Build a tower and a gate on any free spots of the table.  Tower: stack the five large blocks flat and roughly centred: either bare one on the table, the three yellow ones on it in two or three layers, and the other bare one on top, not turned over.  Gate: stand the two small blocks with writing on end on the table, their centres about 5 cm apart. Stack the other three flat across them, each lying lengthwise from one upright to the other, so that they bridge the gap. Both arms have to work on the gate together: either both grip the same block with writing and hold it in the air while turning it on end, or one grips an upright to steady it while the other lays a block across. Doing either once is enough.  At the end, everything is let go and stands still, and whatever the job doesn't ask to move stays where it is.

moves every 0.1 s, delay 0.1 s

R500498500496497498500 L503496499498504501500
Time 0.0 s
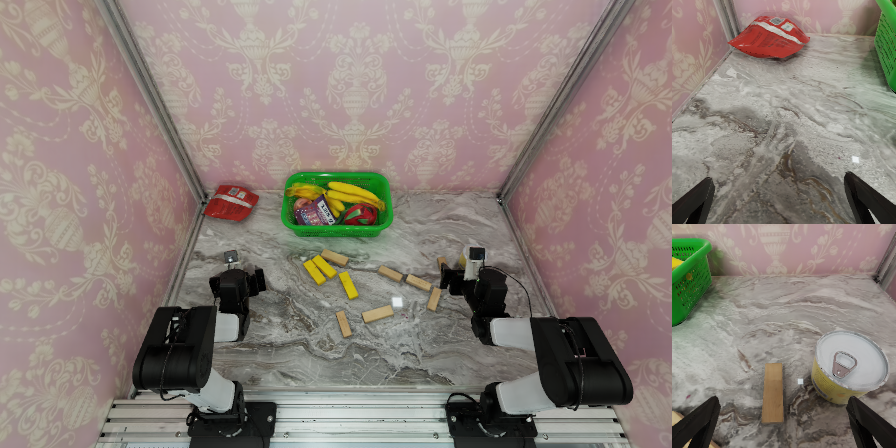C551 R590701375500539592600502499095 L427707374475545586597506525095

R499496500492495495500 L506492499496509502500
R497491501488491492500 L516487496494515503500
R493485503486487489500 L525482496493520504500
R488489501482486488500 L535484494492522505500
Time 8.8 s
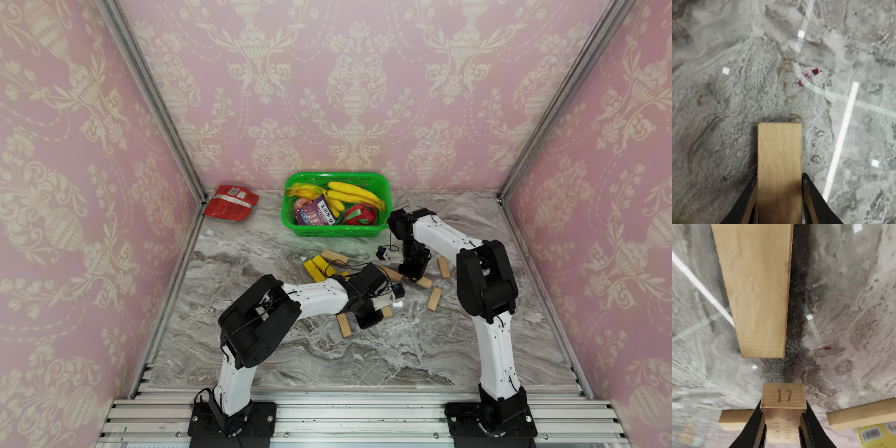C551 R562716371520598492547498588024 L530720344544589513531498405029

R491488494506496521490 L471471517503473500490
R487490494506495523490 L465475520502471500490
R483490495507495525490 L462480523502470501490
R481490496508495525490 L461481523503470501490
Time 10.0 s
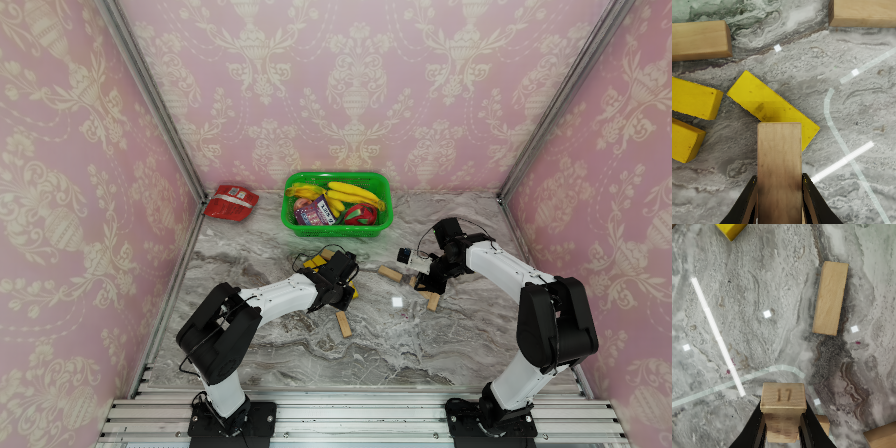C551 R558705359461592510538506592024 L503712358523589538588497453029

R478487493510494527490 L457486519503470502490
R478487493510493528490 L457486518503470502490
R478486493510493528490 L457486518504470502490
R479487492510493528490 L457485518504470502490
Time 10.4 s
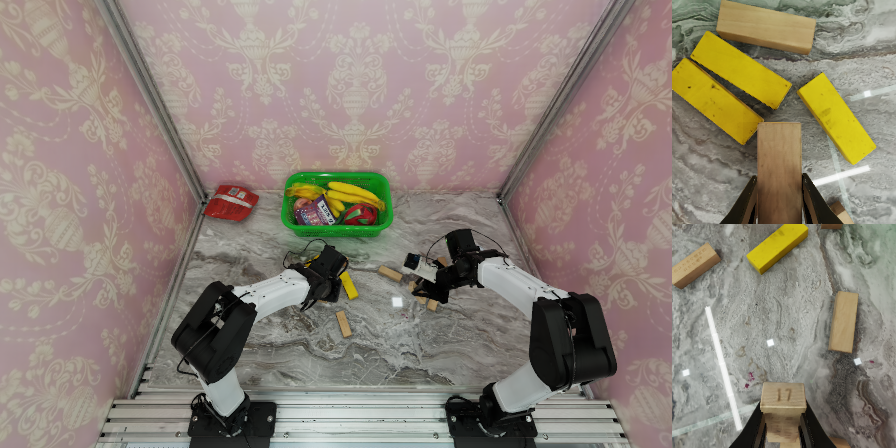C551 R555704355442580515534507594024 L492713362511590542598498479029

R479486491511493528490 L457485519505470502490
R479485491511493528490 L457485519505470502490
R480485491512493528490 L458485519505470502490
R481485491512493528490 L458486520505470502490
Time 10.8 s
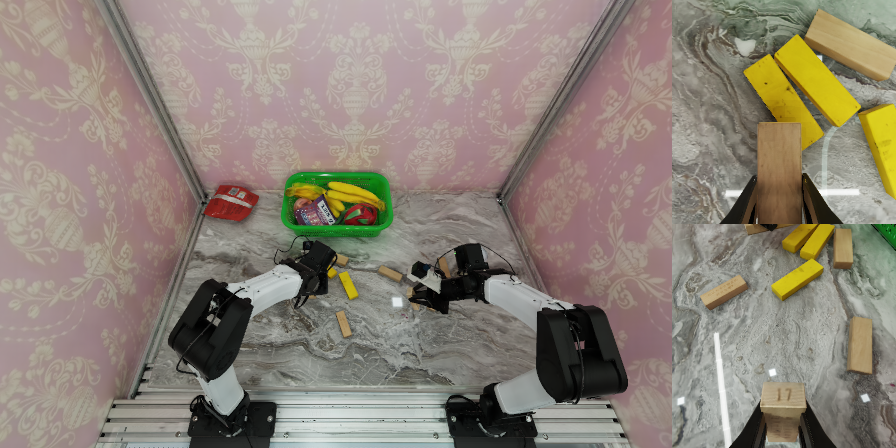C551 R552703350426565518529507596024 L480713366499590543600498507029

R483487490511494528490 L458489519504471503490
R485487491510494527490 L459493516503472504490
R487486496509495522490 L468495511502479504490
R489486498509495520490 L472496506502481504490
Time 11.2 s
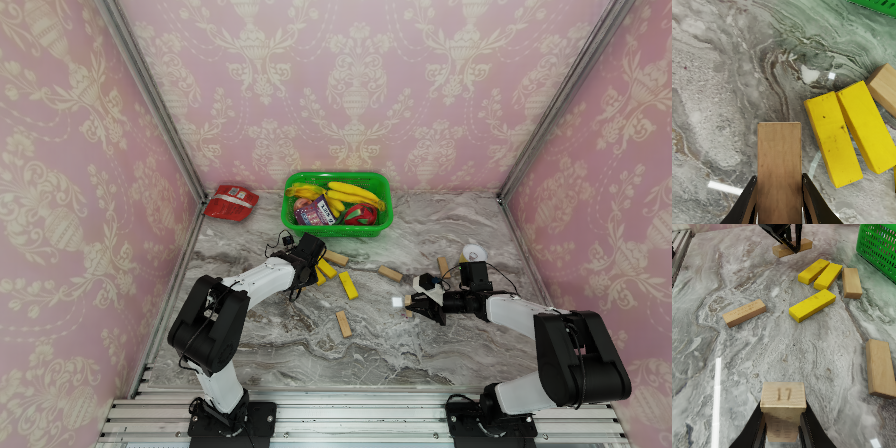C551 R549704345414546520525505597024 L470712370488590543595497532029

R491490498508495519490 L475496504502483504490
R493496496505495517490 L476497504502483504490
R494499495503496513490 L478498503502487505490
R494497496503496509490 L481498502502492505490
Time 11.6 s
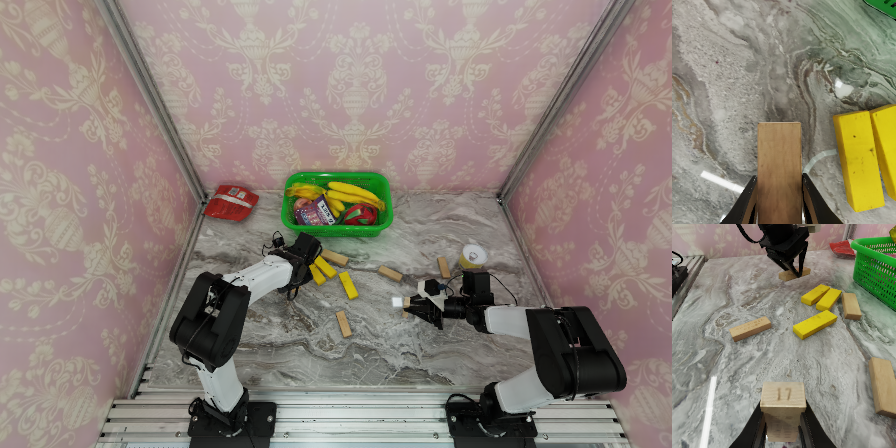C551 R547704344408533521523502597024 L466714370482590540589497546029

R495498495502496507490 L483497501503495505490
R495501493500497505490 L483499500502496505490
R495505490499497504490 L483501498502497505490
R496506490498497504490 L483499500503497505490
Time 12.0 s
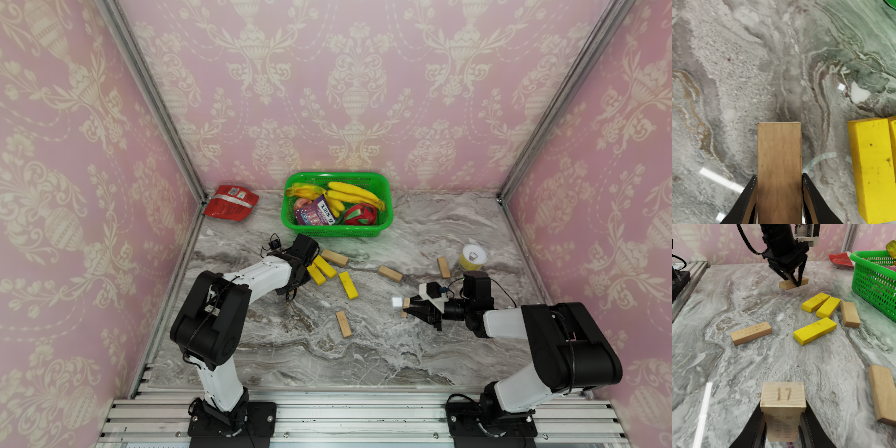C551 R546703343407529522522499597024 L463716370481590539587498549029

R496504494498497504490 L485496501503497504490
R496502495498497504490 L487493503503498504490
R496501495498497504490 L490490504503498504490
R496501495498497503490 L491491503503498504490
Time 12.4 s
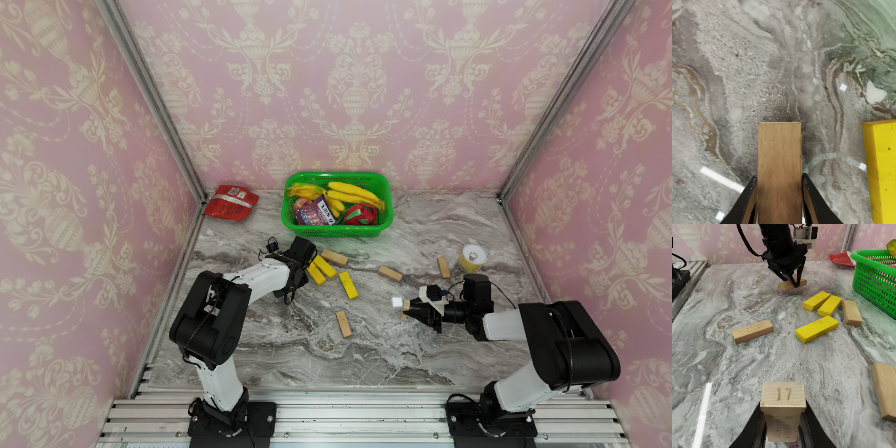C551 R547704342407528522523498597024 L462718369480590538587498550029

R497501495497497503490 L491491503503498504490
R497501495497497503490 L491491503503499504490
R497501495498497503490 L491491503503499504490
R497500497498498502490 L493492502502499503490
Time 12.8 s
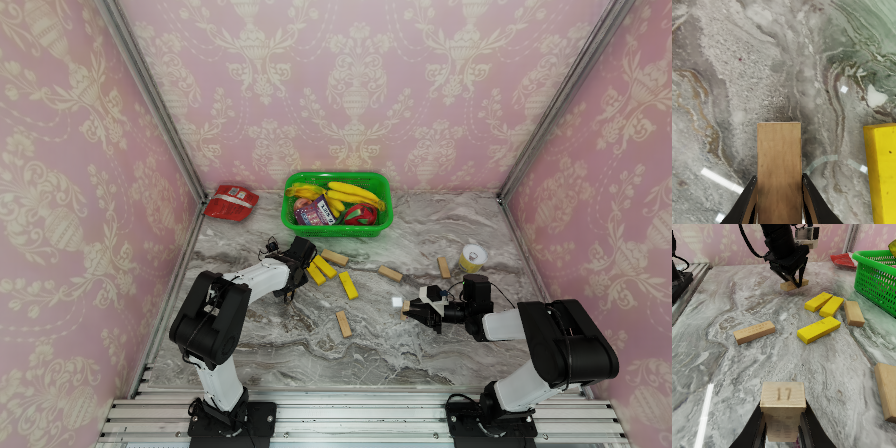C551 R546705342406527521522500598024 L461717369478590539586499550029

R498499498 L496493501
L498495500
L499497499
hold
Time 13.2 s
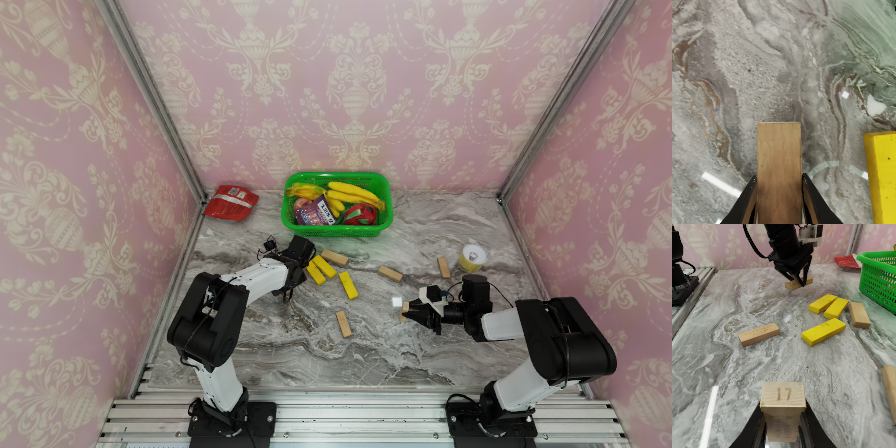C551 R546704341405526519520502598024 L460716370476588541586500551029

hold
hold
hold
hold
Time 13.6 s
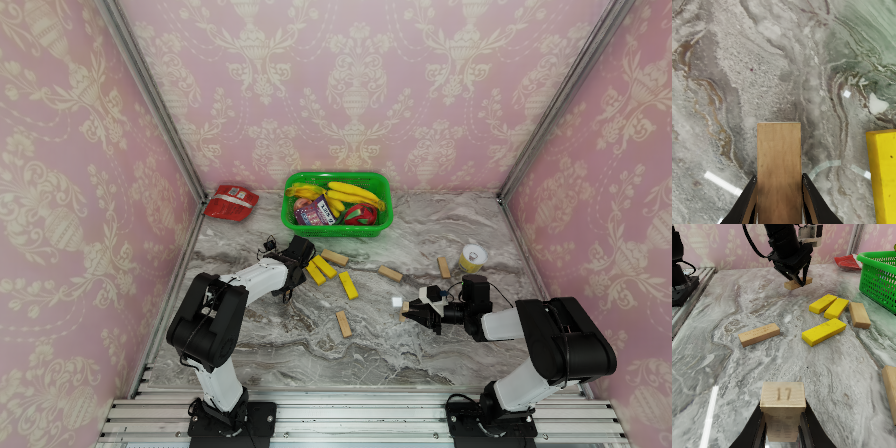C551 R546704341405526519520502598024 L459716370476588540586500551029

hold
L501500502
L501500501
L501500501
L502500501
L502500501
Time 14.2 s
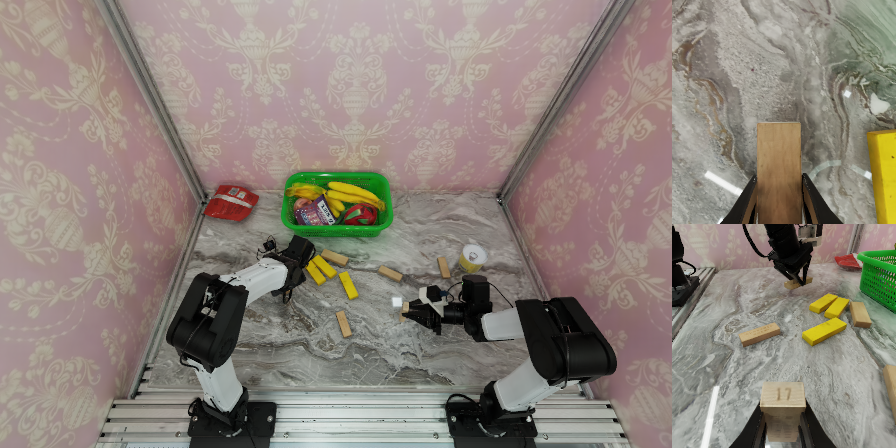C551 R546705341405526519520502598024 L459716370476588540586501551029

L502500501
L502500501
L502500501
R498506494 L495506498
R496512488502500500490 L489512495501499500490
R495516485 L486515493
R496518487502500499490 L485517490501499500490
R497511494503501499490 L490511494
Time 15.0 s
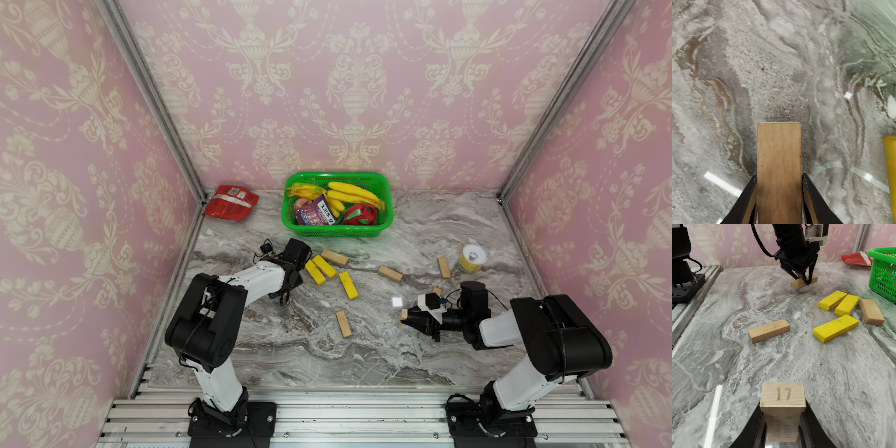C551 R544708336405526517518502598024 L456718368475588540585501552029

R498507498503502500490 L494507497
R499505500 L498503499
R500504501 L499503499
R501502501 L499504497
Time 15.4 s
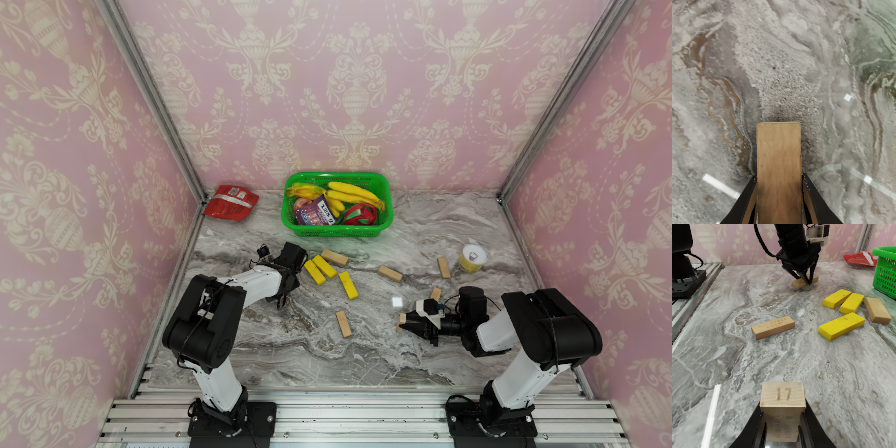C551 R544709335405525518518500598024 L454720368475587542585499552029

R501503500 L498504496
R501504500 L498504495
R501504499 L498504495
R501504499 L499504496
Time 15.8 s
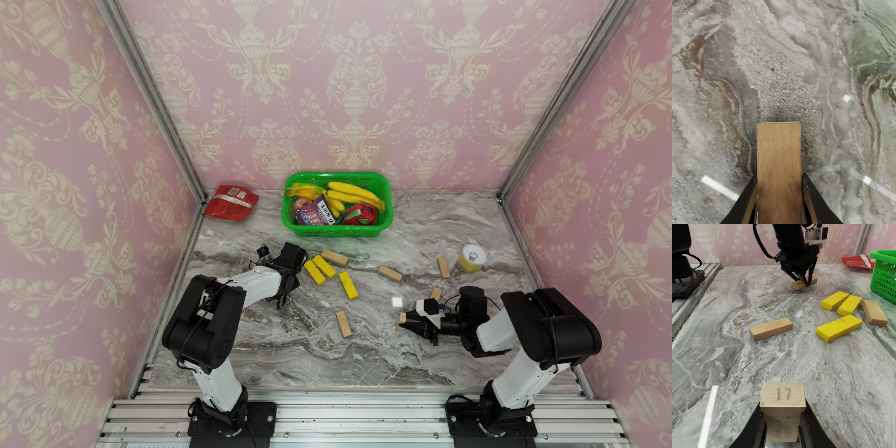C551 R544709335405525518519499598024 L454720368475587542585499552029

R501503499 L500502498
R500502500500500499526 L500501499499500500526
R500501500500500499526 L500501499499500500526
R500501500500500500522 L500501499500500500523
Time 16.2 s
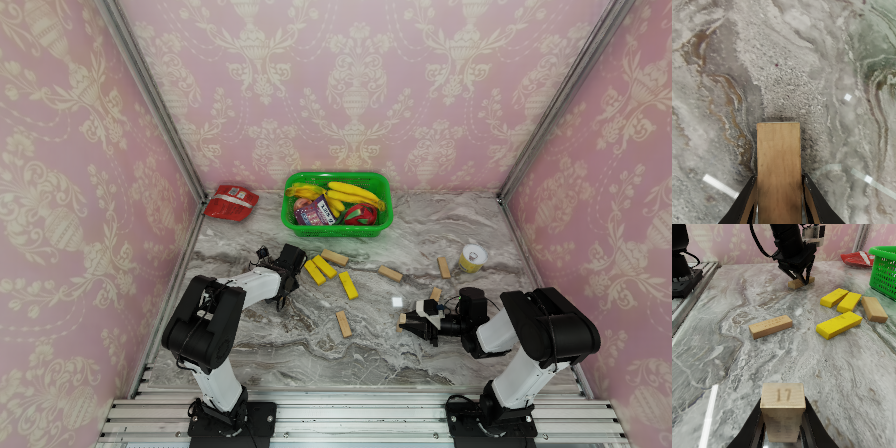C551 R544710335405525519520500598037 L454721367475588541585500552042

hold
hold
hold
hold
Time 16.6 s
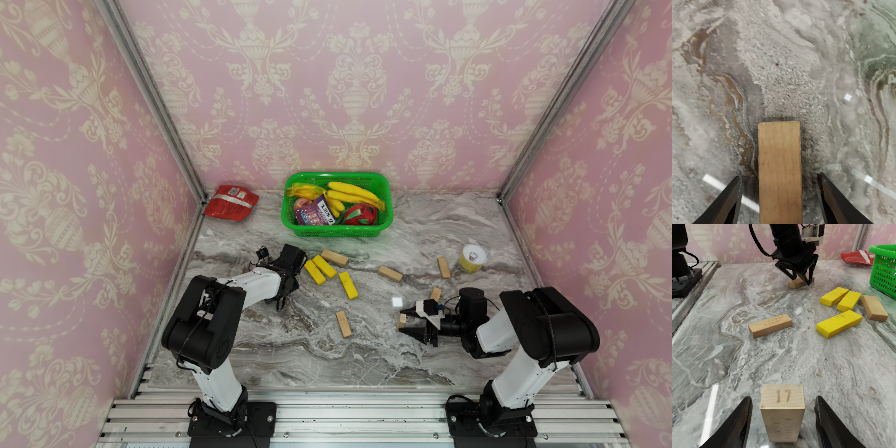C551 R544710335405526519520500598048 L454721367475588541585499552054

R507495499 L501492499
R513491498 L502484498
R516482497500502496500 L506478497498500499500
R515475496499504492500 L512475498497501499500
R509468492496509488500 L524475500496502498500
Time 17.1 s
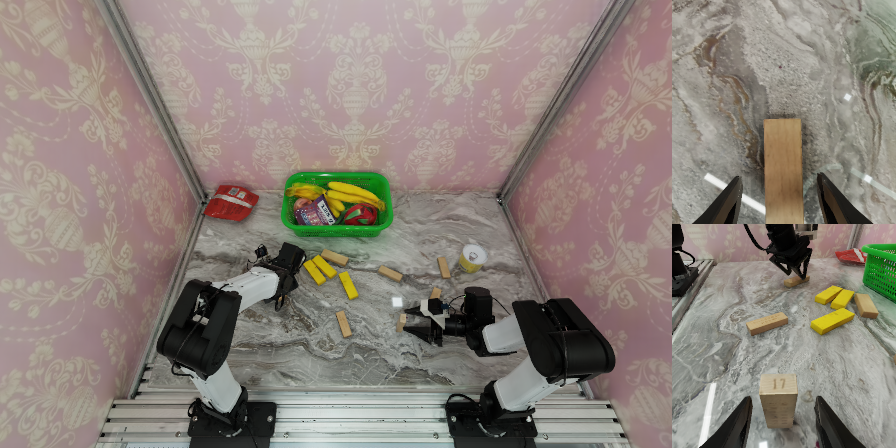C551 R547707336406527522523498597048 L454717367475588541585499552054

R507469489491514485500 L533477498495503498500
R495475485487519486505 L539481495494503498500
R485480486484523487505 L541486494493503498500
R489493492484521491500 L527496493493501499500
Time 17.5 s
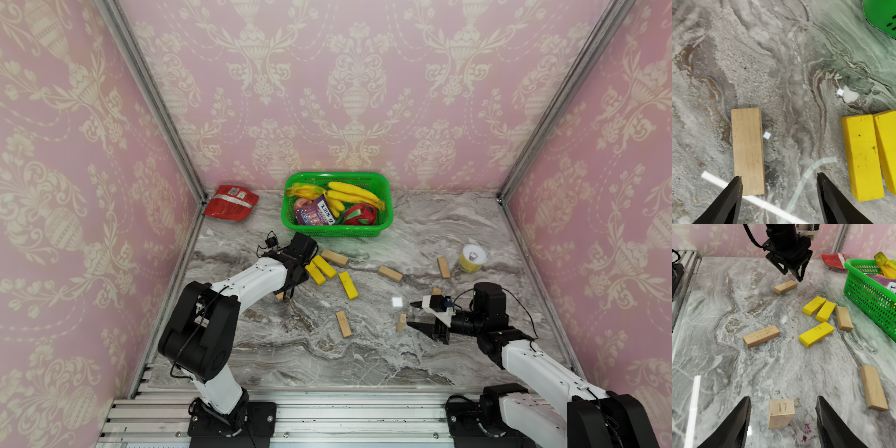C551 R546693332412537532530490595051 L464708368480588542588497548054

R487498500485526492500 L527502492491500500506
R483498506487530493500 L530504492490500500506
R483495505491525495500 L526503495492500500500
R483491512495530497500 L532501495493501500500
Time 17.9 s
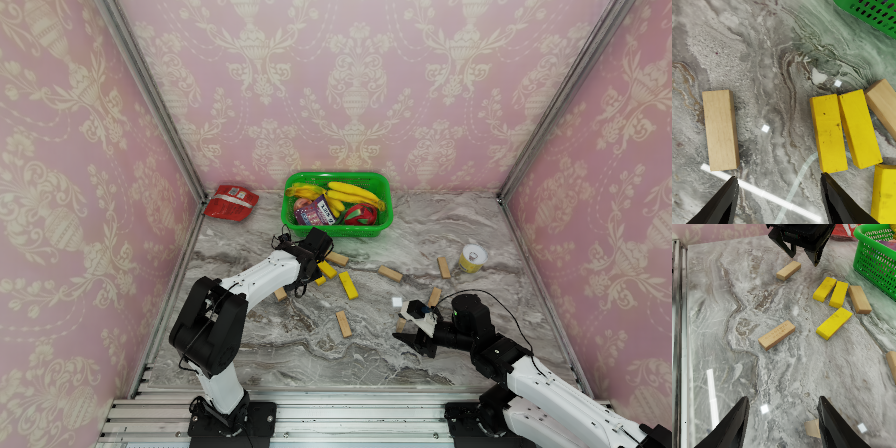C551 R536694325421550535540499592052 L474705368483591539589497545059

R481490518498535498500 L533502493492501500500
R481489513499527500500 L527504495493500501500
R479490517500530502500 L531504495493501500500
R478490521502535503500 L533505494492501500500
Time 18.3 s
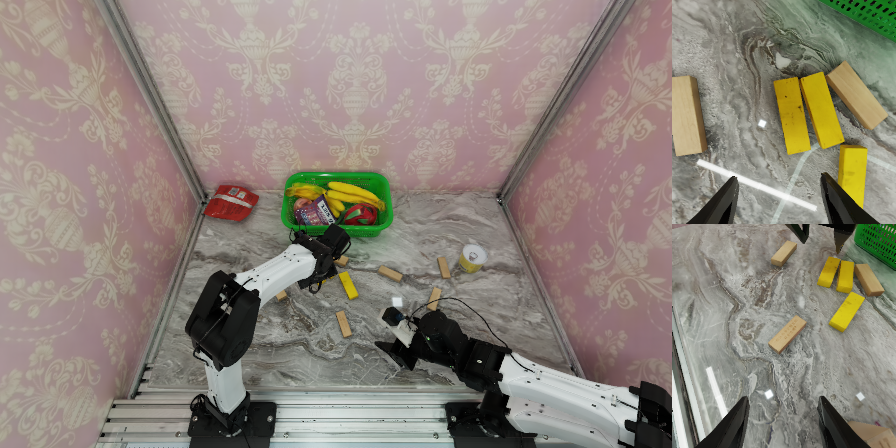C551 R528697322434560545556500583052 L484703368486592537590497543059

R476482516504527506500 L527505495493500501500
R472483516505529508500 L532506494493501500500
R474487518504532509500 L534507493492501501500
R475487514504526509500 L527508495493501501500
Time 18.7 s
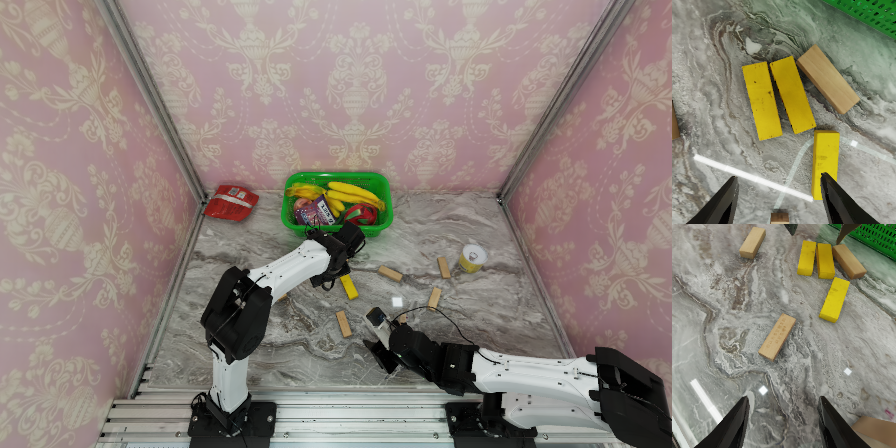C551 R521701323449564557573497569052 L493702368489593534591496541059

R475494513504526509500 L530511495493501501500
R479496514504527509500 L528513493493501501500
R479498512504524508500 L526512494493501501500
R484501511504522507500 L522516494493501501500
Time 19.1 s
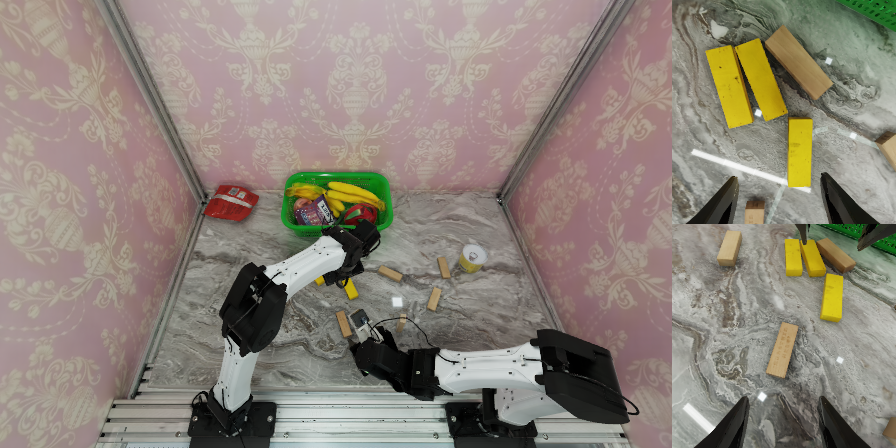C551 R512705323461563567585496553052 L503702369491595531592496538059

R493501512504521507500 L516519493493500502500
R495503512504519505500 L513521495494500502500
R497501510504516504500 L511520495494500502500
R498498510504512504500 L507519495495500502500
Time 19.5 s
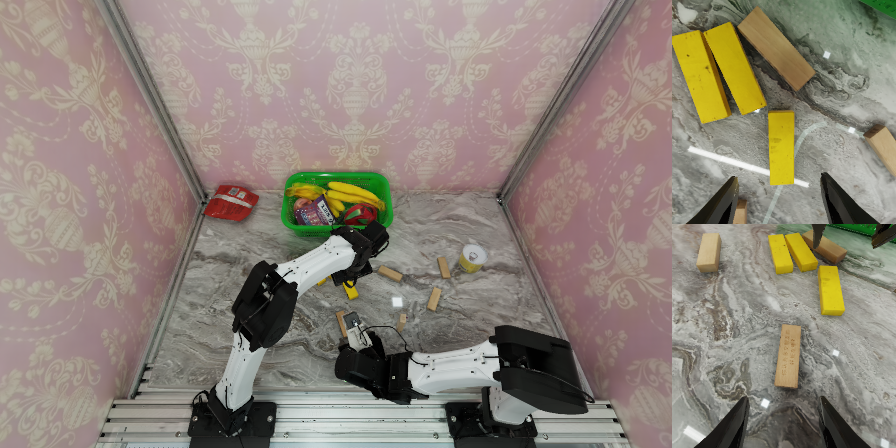C551 R509709325471562573592498539052 L508705369493596529593496537059

R499497510504508504500 L506517497497500502500
R499498510503506503500 L504518497497500502500
R497498510503504503500 L503520497497500502500
R498499511504504503500 L502523497497499502500
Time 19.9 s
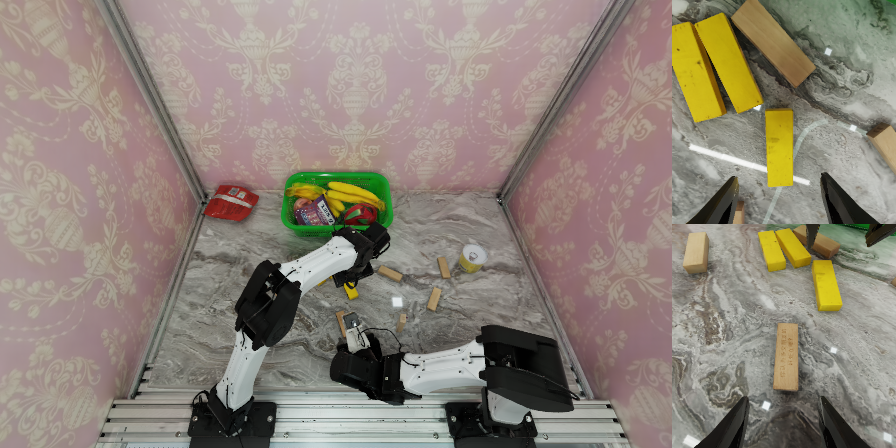C551 R509712325474562574594499534052 L509706369493596527593497537059

R497499511504504503500 L501524496497500503500
R498498510503503502500 L500523495496500503500
R500497509503503502500 L500520495496500503500
R500494508503503502500 L500518495496500503500
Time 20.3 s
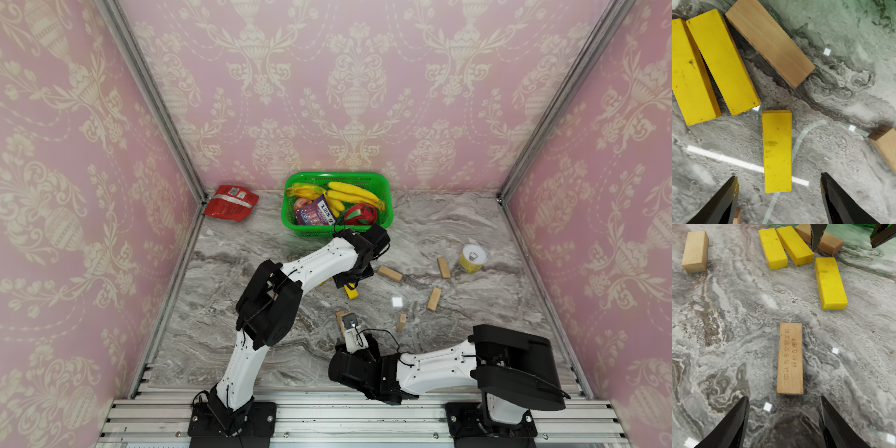C551 R508713326473561575594500534052 L509708369493596528593496537059

R501495507503503501500 L500517495496500503500
R502495507503503501500 L500517494496500503500
R502495507503503500500 L500515495497499503500
R502496506503502500500 L500508496
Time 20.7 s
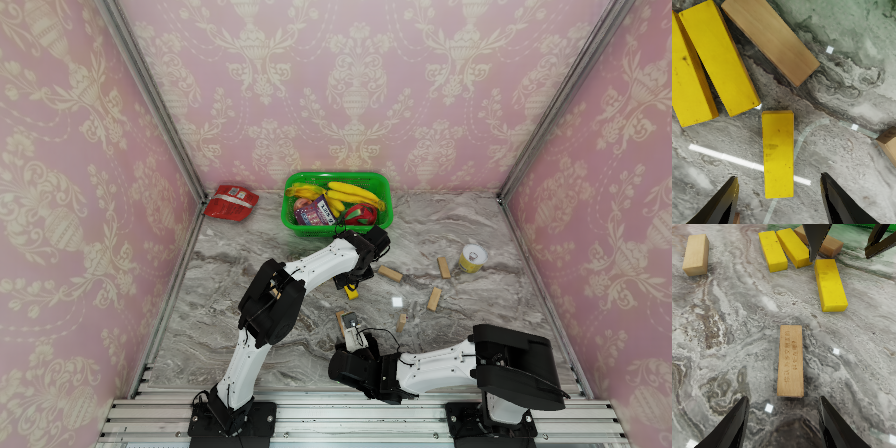C551 R507713327473561575594501533052 L509711368492596526593498537059

R501496504503502500500 L501502498
R500497503
R500498501
hold
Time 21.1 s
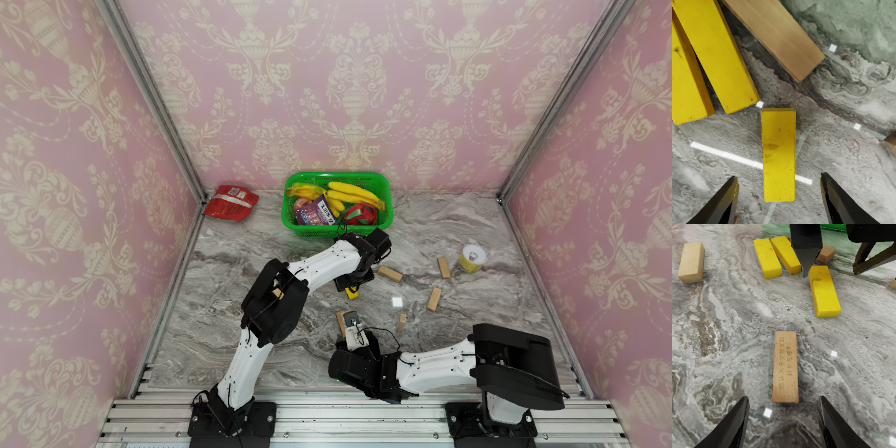C551 R508712328475559577595500531052 L510713368491596525593499537059

hold
hold
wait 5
R498509505 L499509501500501501500
R497518510 L499518501
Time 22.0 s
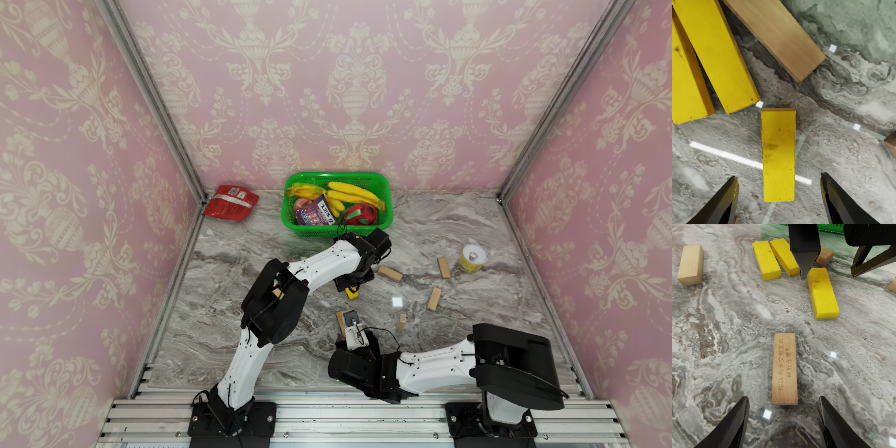C551 R508712328475558577595500531052 L510713368491596525593499537059

R496523511 L499524502500502501500
R496522510 L497528501
R495515505 L498523502
R495511502498498502500 L498517503
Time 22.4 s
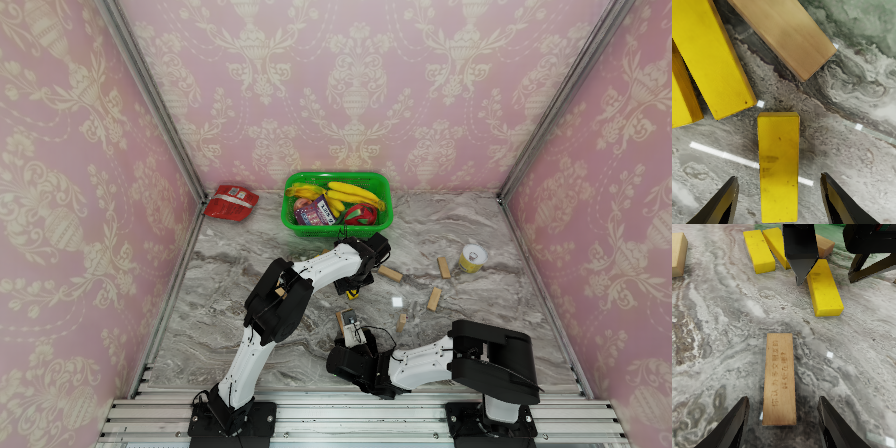C551 R508718332477558578596498529052 L510719368490597524593500537059

R497508500498498502500 L499509503
R498506498498498501500 L498506502
R499505497498498501500 L497505501
R500505497498498500500 L496505500
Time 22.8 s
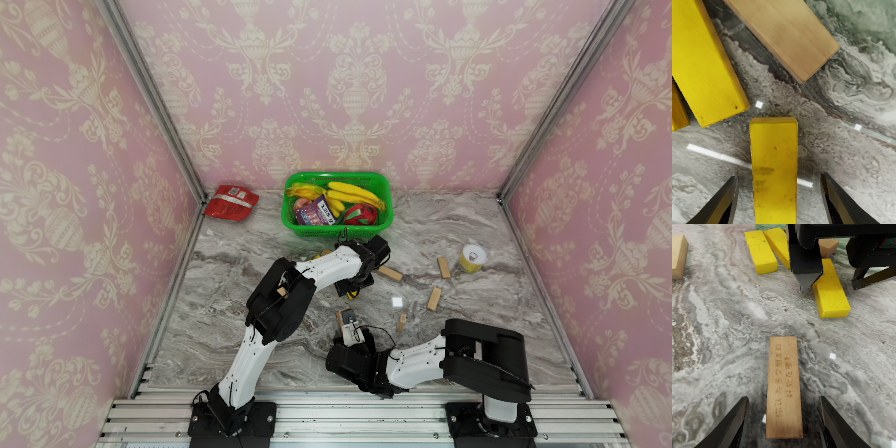C551 R507719333476557579596500529052 L510721368491596525593499537059

R500506497498498500500 L496505499
R501506497498498500500 L496505499
R502506497498498499500 L497504499
R503505497 L498501500
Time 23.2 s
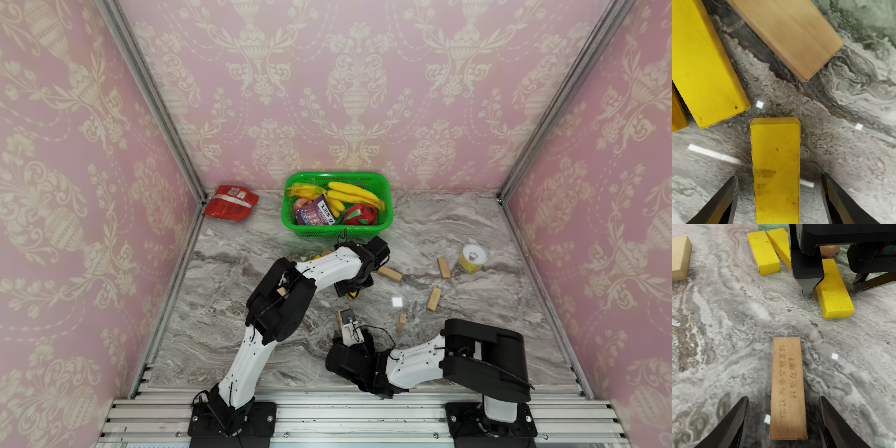C551 R506719333475557578595501530052 L510722368491596525593499536059

R503504498498499499460 L499500501500501501460
R502502499499500499460 L499500500499501501460
R501501500500500500464 L499500500499500500460
R501501500500500499477 L500500501500500500471
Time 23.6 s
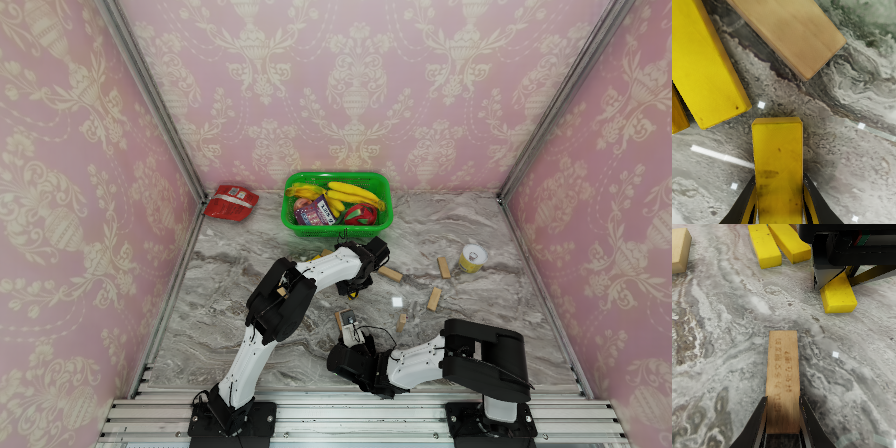C551 R506720332475558577595501531024 L510722368491596525594500535029

R501501500500500499477 L500500501500500500471
R501501500500500499477 L500500501500500500471
R502493499 L500492500
R502485498 L501484500
R503480497497503502490 L498478500500499500490
R502476497494507506490 L497472501500498499490
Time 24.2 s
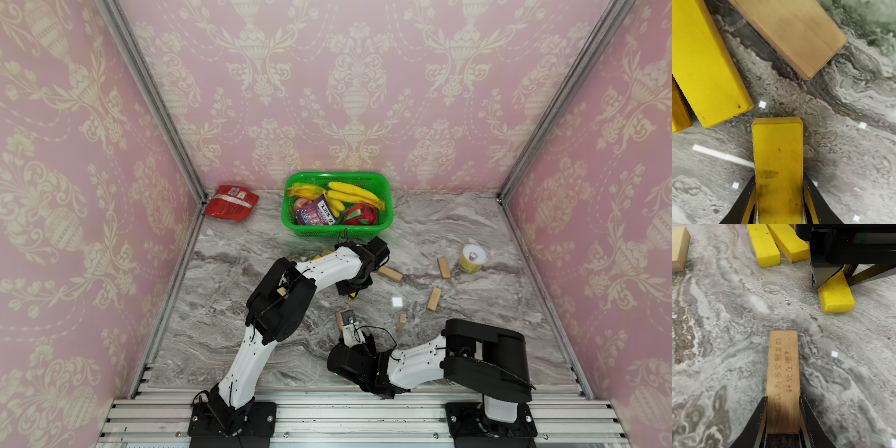C551 R507720332476559577595499531024 L510722368490597524594501535029

R501470498490512511490 L488469501501497499490
R500466498488516515490 L481465501501496499490
R505465497486518517490 L473462503502495498490
R510467497485519517490 L468460502503495497490
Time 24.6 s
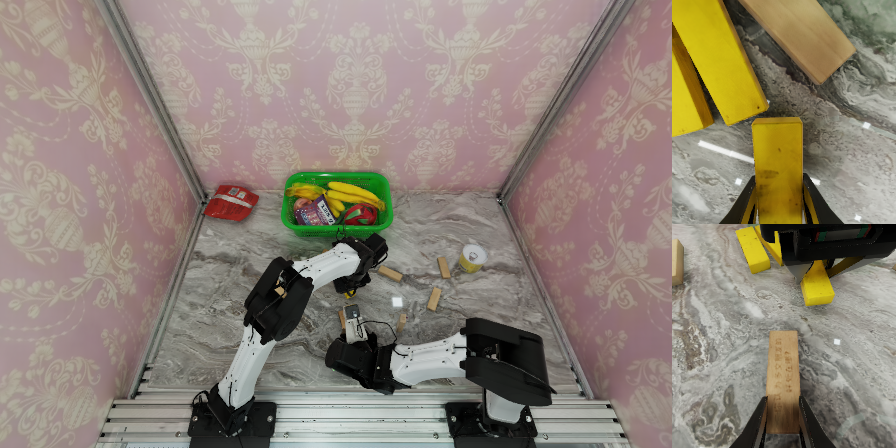C551 R508714331478564574597508522024 L506718368488597522593503537029

R515470496484520516490 L465465500502495498490
R515471495483520516490 L465469499502496498490
R516471494483520516490 L466474500502496498490
R517471493483519517490 L465476499502496498490
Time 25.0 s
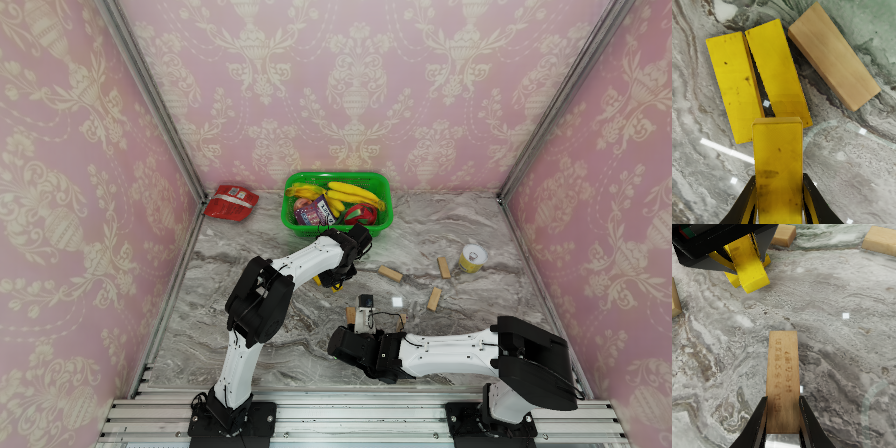C551 R512707331482572567597523502024 L496712369487597522591503542029

R518471493484519517490 L465477500502496498490
R518471493484519517490 L466477501503497497490
R518472493484519517490 L467479501503497497490
R518472492484519516490 L467481501503497497490
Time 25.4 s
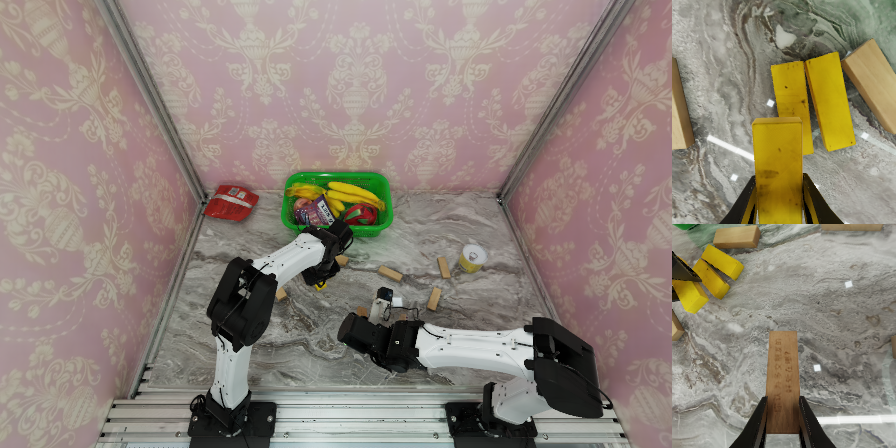C551 R518700329483580558592535480024 L483709369485597520588504547029

R519473492484519516490 L468483502504497496490
R519473492484519516490 L468486501504497496490
R520474492483519517490 L473490501504498496490
R520474491483519517490 L479494501504498496490
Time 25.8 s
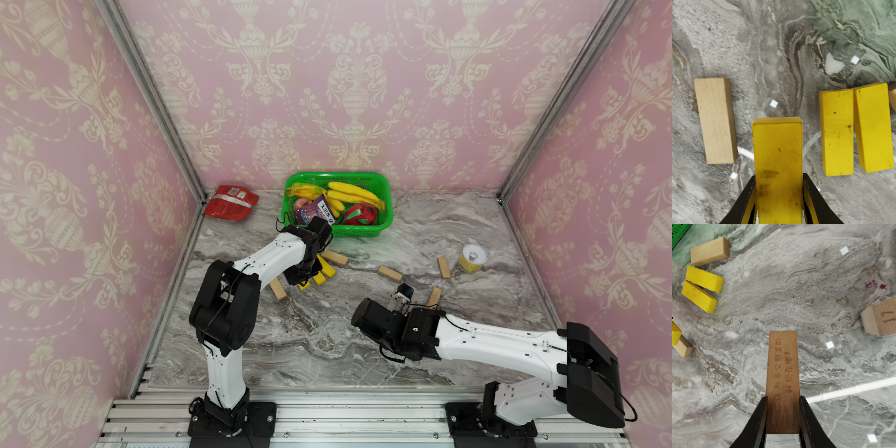C551 R524695328482585549580541457024 L471708368483597519586505551029

R520475490484519517490 L483499501504500496490
R519476490484518516490 L485502501505500495490
R520477490484518516490 L492497502505501495490
R521478491484518516490 L499491504506501495490
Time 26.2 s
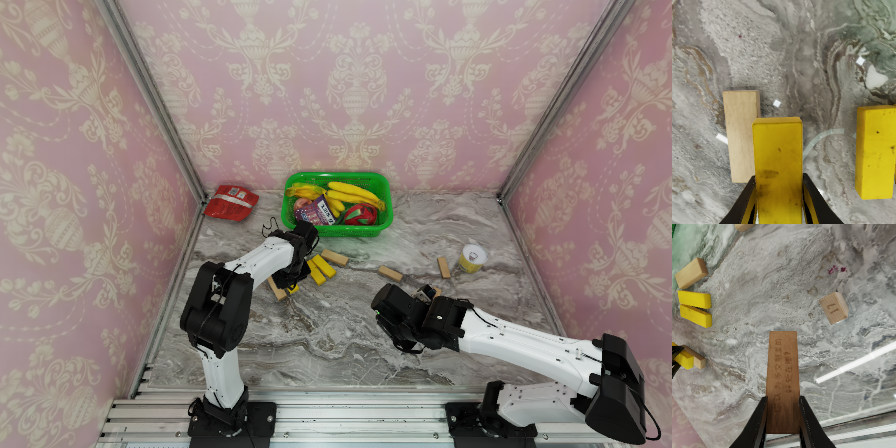C551 R531690327478589539564543437024 L463713367482597517585507552029

R521479490484517516490 L505486507506501495490
R521480490484517517490 L505485505506501495490
R522484489484516516490 L505486503505500495490
R522487488484516516490 L504486503504500496490
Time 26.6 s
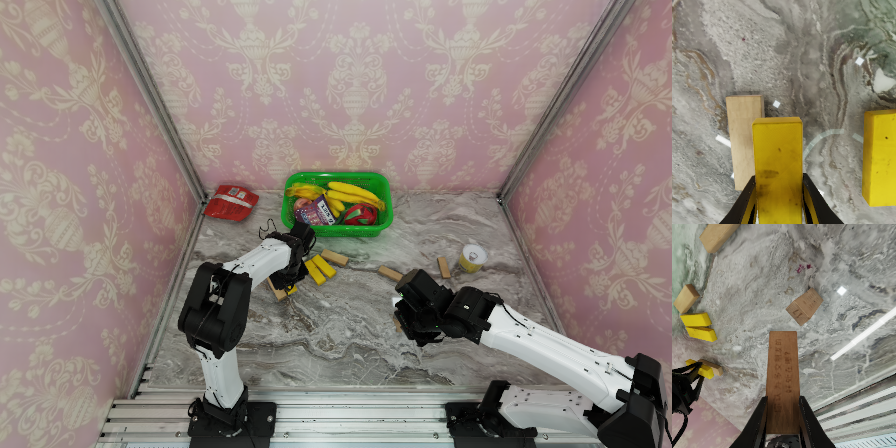C551 R539686327471591530544541420024 L463713367483597519585505552029

R523493487483516515490 L503488502503500496490
R523498486482515515490 L502493502502500498490
R522504486482515515490 L501497501
R520506486482514515490
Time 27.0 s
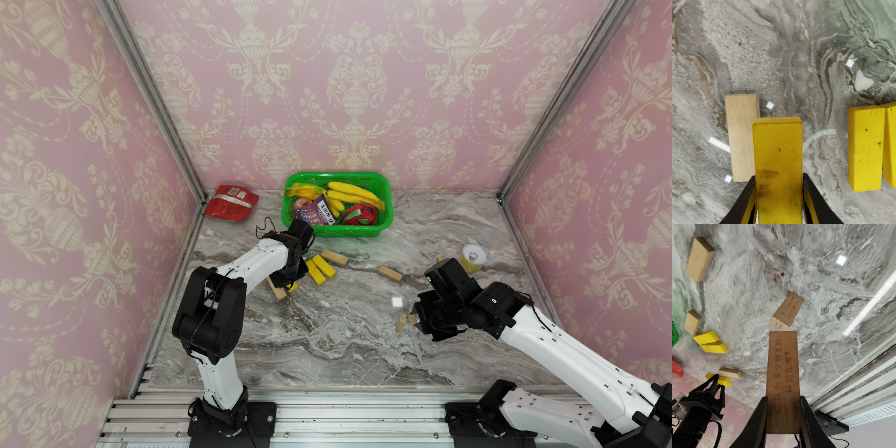C551 R548684327464590524522533408024 L464710368486597522586501551029

R515510487483514516490
R512513489483514516490
R507516491484514517490
R502515494486513517490
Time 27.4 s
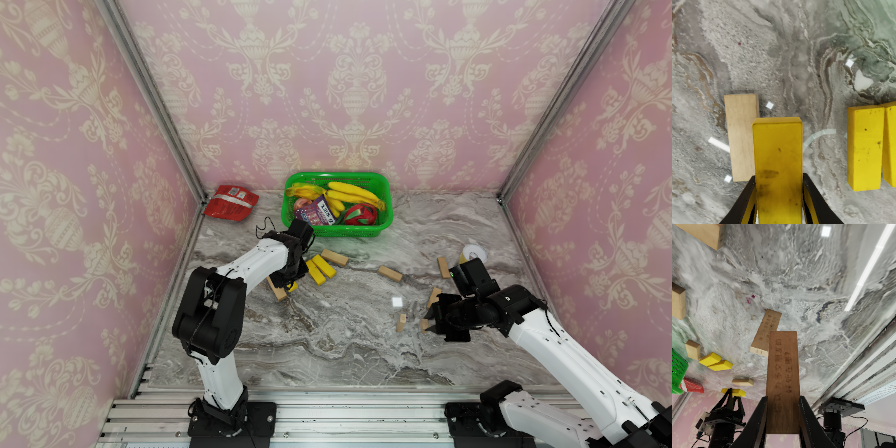C551 R556690325456589515501518402024 L464710368486597522586501551029

R497507496491509514490
R494504500492508513490
R494504503492509512490
R495505502493508510490
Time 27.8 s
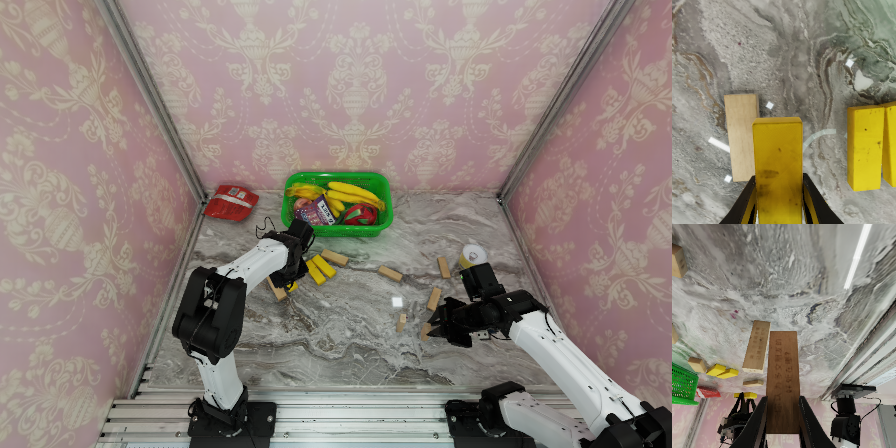C551 R557695324448585512488506401024 L464710368486597522586501551029

R496504503495505508490
R495501504498502506490
R496502505499501504490
R496503504499501503490
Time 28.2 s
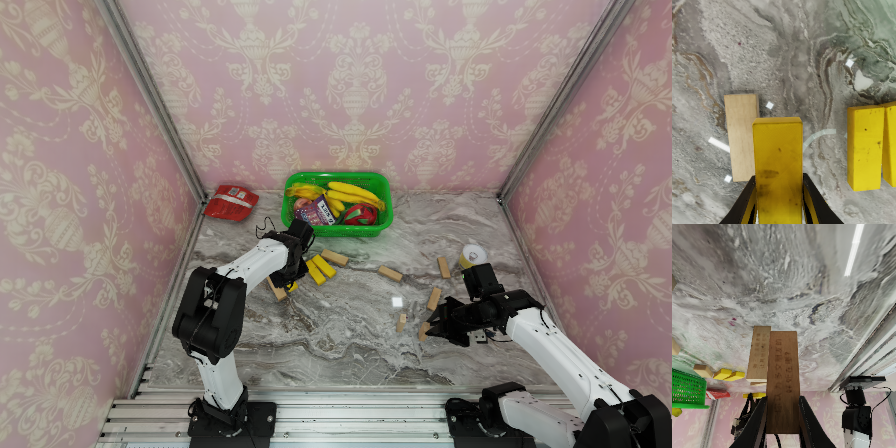C551 R557698326444582511482501402024 L464710368486597522586501551029

R497504503
R498504503
R498501502
R497499500
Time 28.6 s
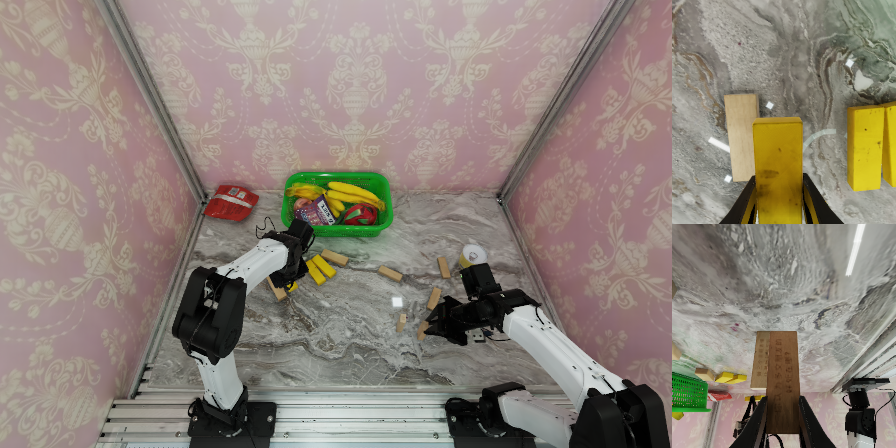C551 R557700327444582511481500402024 L464710368486597522586501551029

R497497499
R497497498
R497497497
R497497497
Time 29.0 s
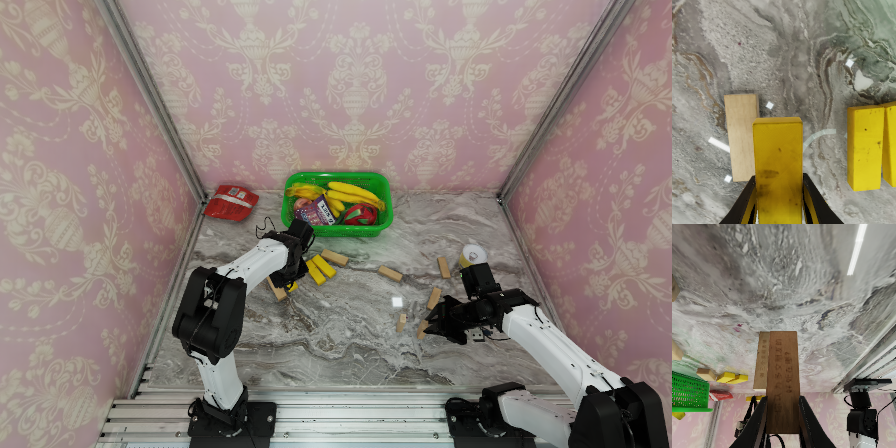C551 R557700328444582511481500402024 L464710368486597522586501551029

R497497497
R498498498
R499498498
hold
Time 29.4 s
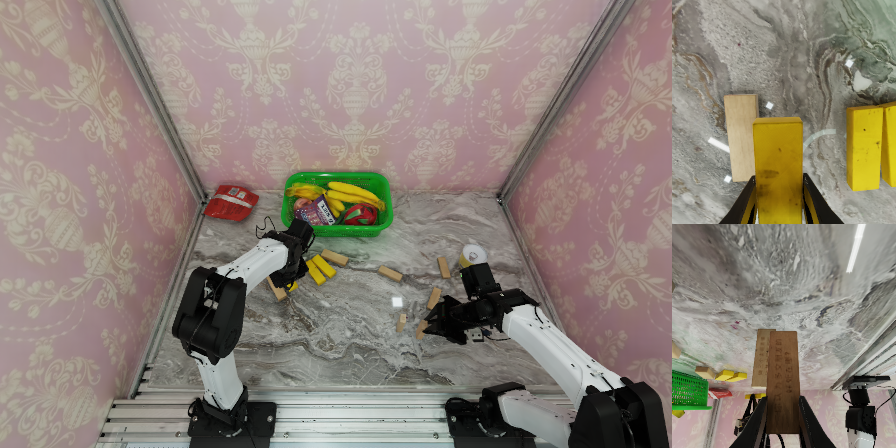C551 R557700328443581511482500402024 L464710368486597522586501551030

hold
hold
hold
hold
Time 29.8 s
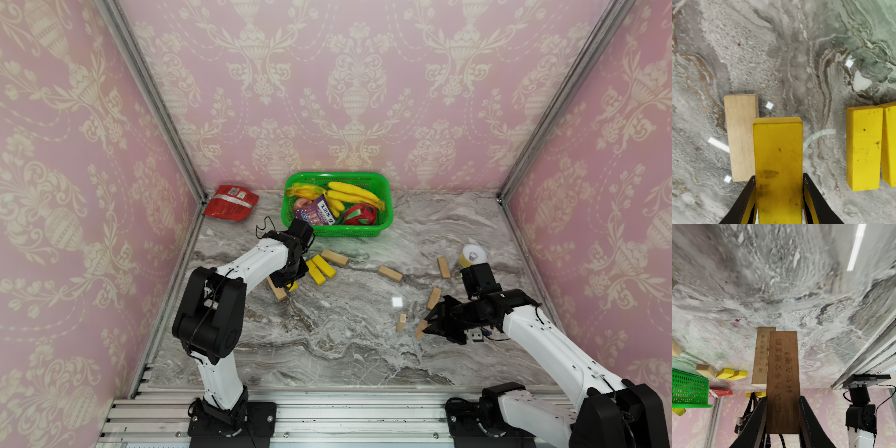C551 R557699328442581511481500402024 L464710368486597522586501551030

hold
R502510506 L489509498
R504519512 L479518497
R504524515 L474523495499500500490
R503522517 L476524493
R501514516504498501490 L487517496
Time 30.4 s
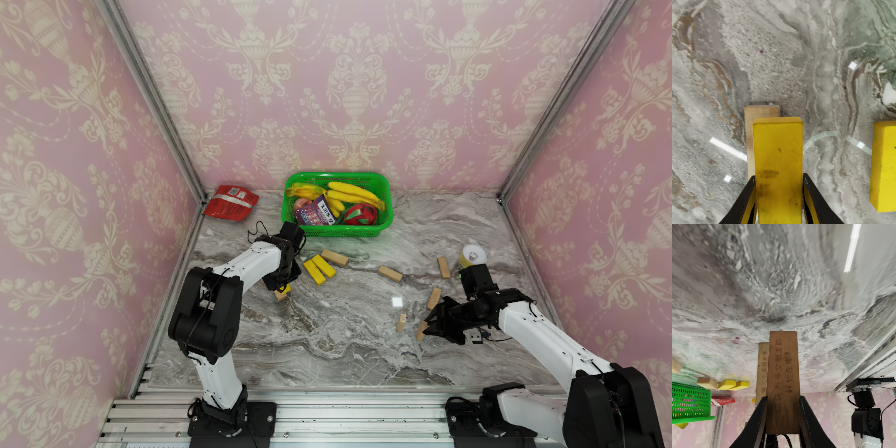C551 R558705329443582509479496402024 L457714367485597521584502554030

R500509513505498501490 L494512498500503498490
R500505509504498501490 L499508498500503498490
R500503506503497500490 L501506498
R500502504502498500490 L502506496
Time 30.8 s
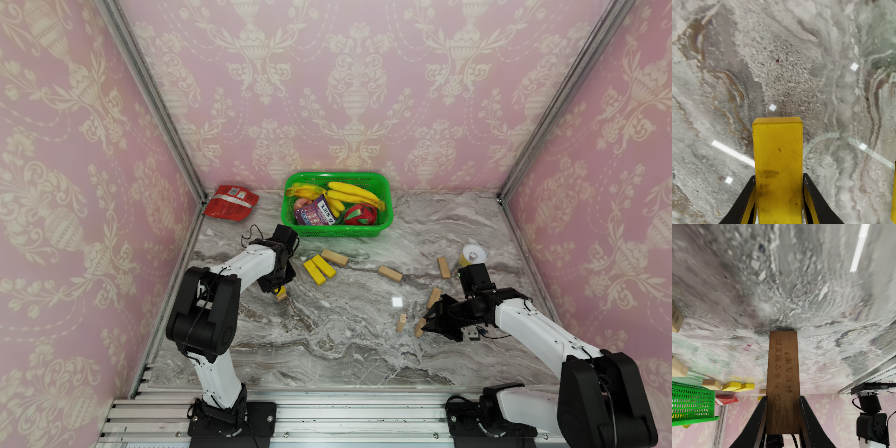C551 R558707332442581511479498402024 L454716368484596522585502553030

R500502503 L502506494
R500502503 L502506493
R500502503 L502506493
R500502502 L501505495
